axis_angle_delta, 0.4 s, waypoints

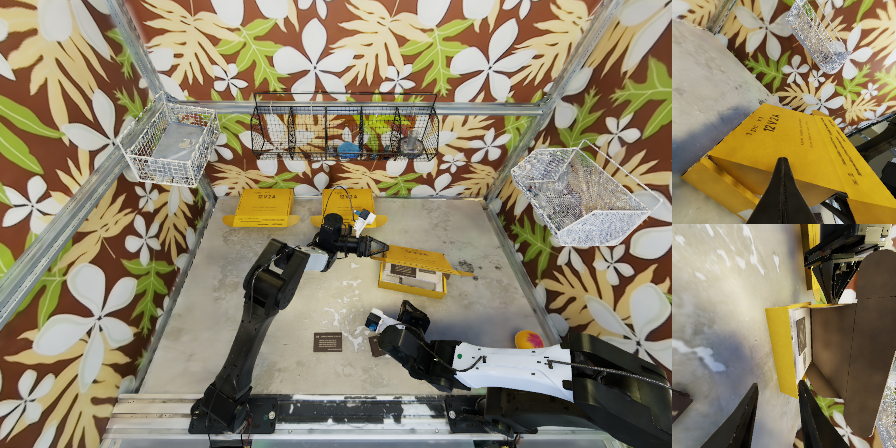R 233 -130 76, 87 -5 -49, 47 -23 85, 38. L 423 -92 106, -8 -100 -6, -65 1 76, 0. Camera -50 64 802, 63 0 -77, 0 -100 0

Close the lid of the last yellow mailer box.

right position: 0.2 1.5 -0.5; rotation: -0.79 -0.55 -0.25 12.9; gripper: 4.4
left position: -3.0 0.0 -2.9; rotation: 0.95 -0.26 -0.15 9.5
